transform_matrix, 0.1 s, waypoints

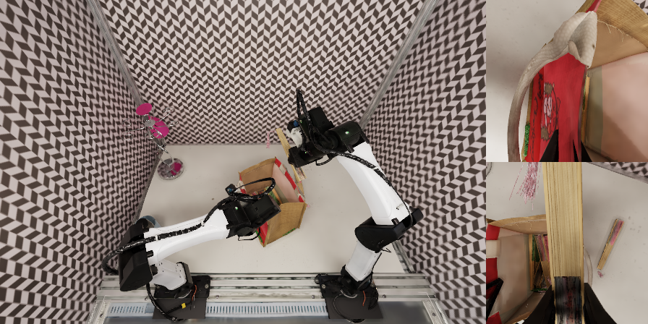R 344 -103 329, 43 25 -86, 42 -90 -5, 26. L 236 45 193, 69 -10 -71, 42 -75 52, 12. Camera -114 70 872, 64 1 -77, 0 -100 -1
right matrix: 0.796 0.423 0.433 0.344 0.343 -0.904 0.255 -0.103 0.499 -0.054 -0.865 0.329; gripper: 0.026
left matrix: 0.584 0.420 0.694 0.236 0.658 -0.746 -0.102 0.045 0.475 0.517 -0.712 0.193; gripper: 0.012

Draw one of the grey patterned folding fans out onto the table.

right matrix: 0.782 0.411 0.468 0.380 0.401 -0.907 0.126 -0.196 0.477 0.089 -0.875 0.312; gripper: 0.000
left matrix: 0.581 0.429 0.691 0.236 0.663 -0.742 -0.097 0.044 0.471 0.515 -0.716 0.194; gripper: 0.000
